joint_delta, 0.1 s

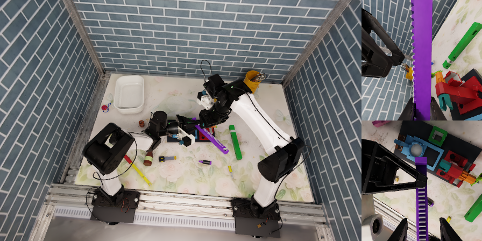R joints 35 108 112 -85 -11 6, 293 -62 217, 1 25 -97, 49 -84 -21, 41. L joints -33 103 40 55 40 71, 317 -23 161, 29 -95 -12, -42 -2 -91, 20. Camera -107 35 911, 51 2 -86, 7 -100 2

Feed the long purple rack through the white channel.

R506486443563498512501 L499501496503497496493
